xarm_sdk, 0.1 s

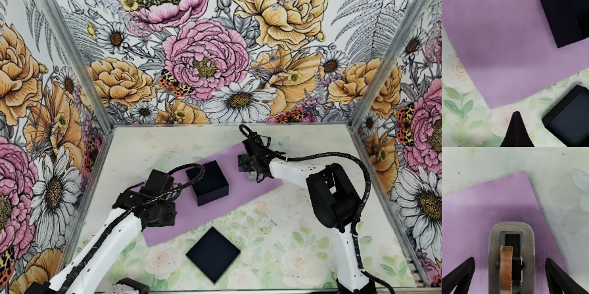R 505 -69 43, 63 7 -77, 10 -99 -1, 78. L 231 241 127, 33 0 -94, 0 -100 0, 0. Camera -125 61 894, 64 -1 -77, -1 -100 0
right.set_servo_cartesian([505.0, -69.5, 43.3, -179.1, -39.7, 5.2])
right.set_gripper_position(723)
left.set_servo_cartesian([231.2, 240.8, 126.8, -179.8, -19.3, -0.3])
left.set_gripper_position(0)

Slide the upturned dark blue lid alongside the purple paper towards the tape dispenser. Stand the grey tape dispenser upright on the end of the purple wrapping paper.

right.set_servo_cartesian([496.7, -75.2, 27.2, -180.5, -36.9, 5.2])
right.set_gripper_position(736)
